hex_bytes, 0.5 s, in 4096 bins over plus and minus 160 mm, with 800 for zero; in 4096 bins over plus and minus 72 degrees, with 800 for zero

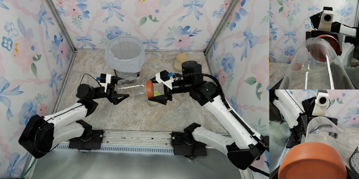R 70 545 328, -96 29 4, 3 -4 100, 88. L -44 568 354, 97 -25 3, 2 -6 -100, 84. Camera 884, -1 85 52, 100 1 0

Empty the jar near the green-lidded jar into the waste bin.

8008008008008008007E87CC84281E7DA8047FA89B
